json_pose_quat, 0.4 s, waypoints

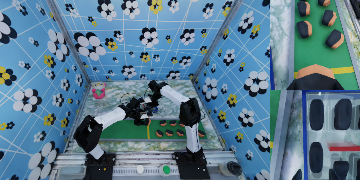R 366 -50 98, -7 34 -94, 99 17 -1, 38. L 223 -15 121, -9 -71 -70, -99 11 2, 52. Camera -112 64 893, 63 0 -77, -1 -100 -1
{"right": {"position": [0.366, -0.050, 0.098], "rotation": [0.137, -0.635, -0.753, -0.108], "gripper": 0.038}, "left": {"position": [0.223, -0.015, 0.121], "rotation": [0.294, 0.617, -0.685, 0.252], "gripper": 0.052}}

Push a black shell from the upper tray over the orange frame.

{"right": {"position": [0.366, -0.048, 0.095], "rotation": [0.135, -0.631, -0.756, -0.110]}, "left": {"position": [0.225, -0.017, 0.128], "rotation": [0.292, 0.612, -0.687, 0.262], "gripper": 0.038}}
